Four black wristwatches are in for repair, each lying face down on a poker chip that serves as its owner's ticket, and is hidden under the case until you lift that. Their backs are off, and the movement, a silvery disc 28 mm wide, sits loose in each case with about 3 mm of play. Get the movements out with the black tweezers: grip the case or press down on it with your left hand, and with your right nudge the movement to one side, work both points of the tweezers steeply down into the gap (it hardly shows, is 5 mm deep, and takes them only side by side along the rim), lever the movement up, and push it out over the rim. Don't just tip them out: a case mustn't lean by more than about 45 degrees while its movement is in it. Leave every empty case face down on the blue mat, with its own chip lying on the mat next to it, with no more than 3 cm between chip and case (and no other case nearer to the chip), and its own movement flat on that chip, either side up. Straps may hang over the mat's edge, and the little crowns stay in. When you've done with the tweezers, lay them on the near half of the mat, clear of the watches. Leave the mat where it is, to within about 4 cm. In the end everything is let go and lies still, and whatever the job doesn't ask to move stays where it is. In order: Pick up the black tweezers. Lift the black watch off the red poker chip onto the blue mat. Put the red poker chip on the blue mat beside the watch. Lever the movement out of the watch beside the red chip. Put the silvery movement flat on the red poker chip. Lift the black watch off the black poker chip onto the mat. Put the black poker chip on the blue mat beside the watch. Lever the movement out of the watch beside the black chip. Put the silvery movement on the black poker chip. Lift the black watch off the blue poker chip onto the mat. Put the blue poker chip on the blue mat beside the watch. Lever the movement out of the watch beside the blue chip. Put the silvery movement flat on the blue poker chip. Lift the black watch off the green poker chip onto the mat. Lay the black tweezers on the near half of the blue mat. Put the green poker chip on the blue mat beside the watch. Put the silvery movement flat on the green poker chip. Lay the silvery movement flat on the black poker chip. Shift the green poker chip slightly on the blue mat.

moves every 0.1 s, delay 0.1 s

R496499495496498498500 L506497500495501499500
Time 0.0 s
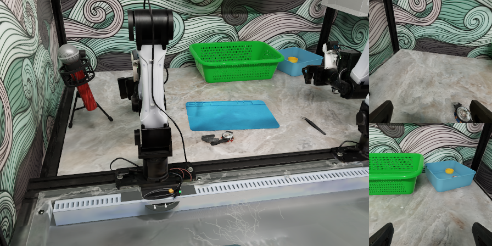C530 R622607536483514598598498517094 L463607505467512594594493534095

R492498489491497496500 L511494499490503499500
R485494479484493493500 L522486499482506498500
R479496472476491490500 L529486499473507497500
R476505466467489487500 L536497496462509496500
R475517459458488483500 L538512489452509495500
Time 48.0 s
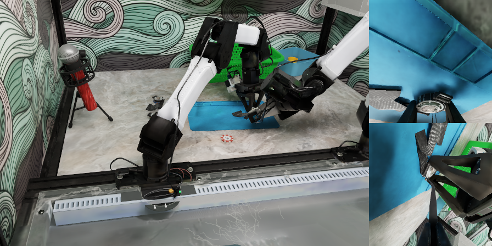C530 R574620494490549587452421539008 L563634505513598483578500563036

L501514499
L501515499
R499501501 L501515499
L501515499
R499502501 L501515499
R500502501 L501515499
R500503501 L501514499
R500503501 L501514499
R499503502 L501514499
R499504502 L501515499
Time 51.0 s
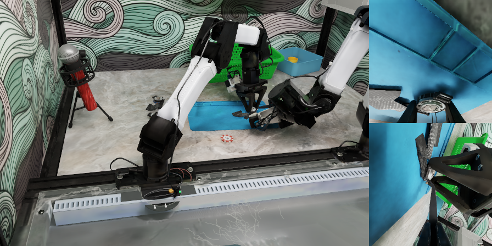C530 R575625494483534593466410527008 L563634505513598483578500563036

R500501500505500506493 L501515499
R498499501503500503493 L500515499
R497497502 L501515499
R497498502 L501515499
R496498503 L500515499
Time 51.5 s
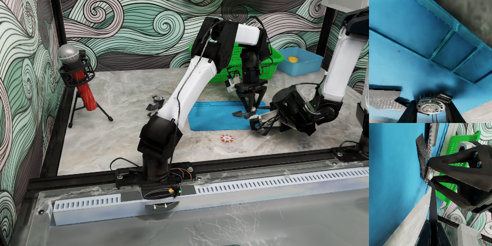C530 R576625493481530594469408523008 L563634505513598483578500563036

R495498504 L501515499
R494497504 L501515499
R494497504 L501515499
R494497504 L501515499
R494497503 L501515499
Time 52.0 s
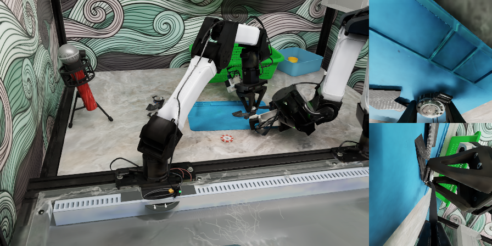C530 R575625494481530594468408523008 L563634505513598483578500563036

R495497502 L501515499
R495497502 L501515499
R495497502 L501515499
R496497502 L501515499
R497497501 L500515499
R498498500 L501515499
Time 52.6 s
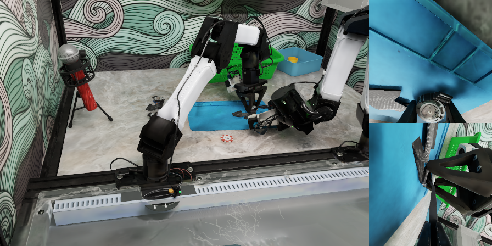C530 R574625495481530593468408523008 L563634505513598483578500563036

R498498500 L501515499
R499498500 L501515499
R499498500 L501515499
R499498500 L501515499
R499498500 L501515499
R499498500 L501515499
R500498500 L501515499
R500498500 L501515499
R500498501 L501516499
R500498501 L501516499
L501516499
R500498500 L501516499
L501516499
L501516499
L501516499
L501516499
L501516499
L501516499
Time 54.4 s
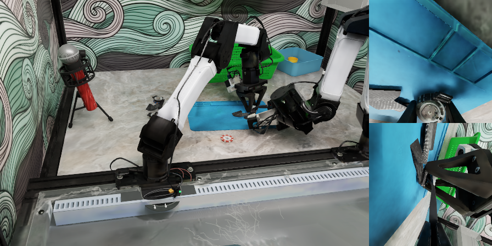C530 R574625495481530593469408523008 L563634505513598483578500563036

L501516499
L501516499
L501516499
R499499501 L500516499
R499500501 L501516499
R497500501 L501516499
R496500502 L501516499
R496500502 L501516499
R496501503 L501516499
R497502503 L501516499
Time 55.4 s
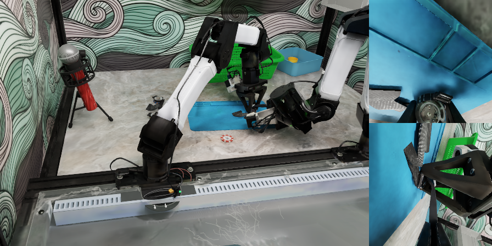C530 R573624495480529594471407523008 L563634505513598483578500563036

R497503504 L501516499
R497502503 L501516499
R497502503 L501516499
R497502502 L501516499
R497502502 L501516499
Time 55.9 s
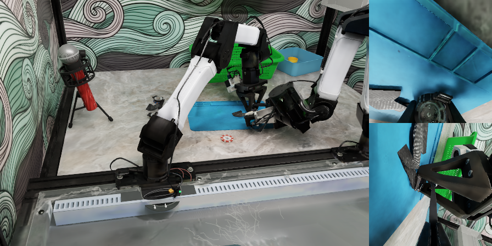C530 R572624496481529594472407523008 L563634505513598483578500563036

R497501502 L501516499
R496501502 L501516499
R497500502 L501516499
R497500502 L501516499
R497499502500499497493 L501516499
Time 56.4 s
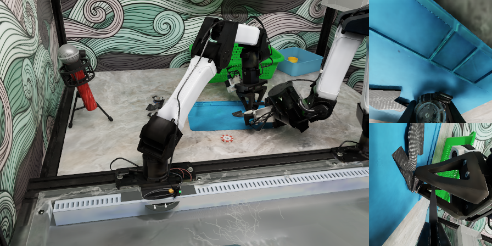C530 R572623496481528594472407523008 L563634505513598483578500563036

R497498502499499497493 L501516499
R496498502499499497493 L501516499
R496497503 L501517499
R497498502 L501517499
R498499501499498497493 L501516499
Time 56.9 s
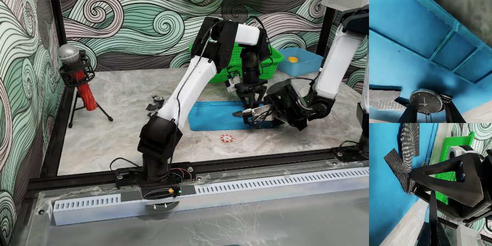C530 R571622497482528594472407523008 L563634505513598483578500563036

R498500500499498497493 L501516499
R498501500499498498493 L501516499
R498501500499498498493 L501516499
R498501500499498498493 L501516499
L501516499
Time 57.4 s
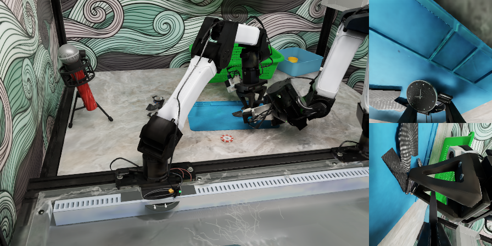C530 R571622497481529594471407523008 L563634505513598483578500563036

L501516499
L501517499
L501517499
L501517499
L501516499
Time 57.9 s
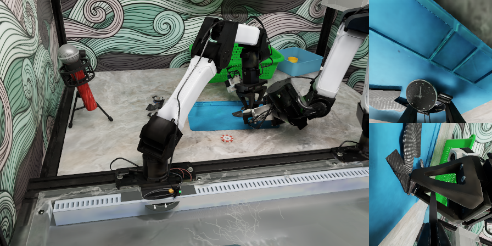C530 R570622497481530594470408523008 L563634505513598483578500563036

L501516499
R506495496 L501516499
R512491491 L501516499
R526490480 L500516499
R540494471499501497493 L501516499
R553497464497502493493 L501512499
R560496463496504489493 L502509498
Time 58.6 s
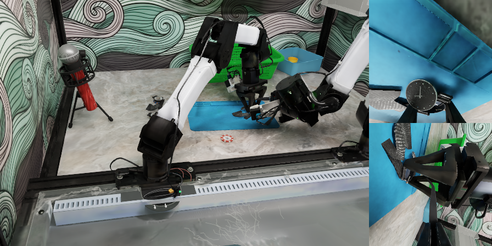C530 R576615489476530592473406523008 L563634505513598483578500563036

R561499468496505486493 L502506498
R560501474497506483493 L503502498
R549501485499506486493 L504499498
R539498494502506490493 L504495498
R528498502504506493493 L507495495
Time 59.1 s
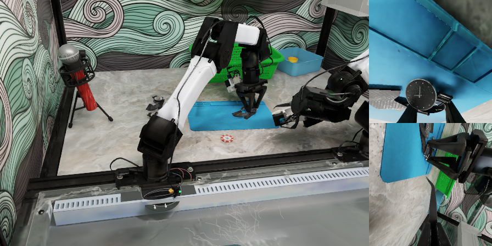C530 R589614478479539590465412531008 L563633505514598484577500563036

R517497503504504496493 L509497491
R509496502504502498493 L512501487
R505495502504501498493 L515501485
R504495502504501499493 L513501487499496502500
R502496501504500499493 L510501490499491501500
